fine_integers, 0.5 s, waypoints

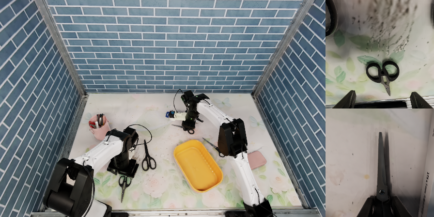R 468 -78 14, 4 16 -99, 97 -26 0, 23. L 179 234 60, -19 4 -98, -26 -97 1, 70. Camera -118 78 887, 64 -2 -77, -1 -100 2
46827,-7773,1376,-24095,-18482,-1938,2323,17894,23432,6043,-30806,4087,2971,7014

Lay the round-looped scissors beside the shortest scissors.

46615,-7397,5891,-24153,-18371,-1738,1858,18396,25545,8989,-30180,4152,1850,7113
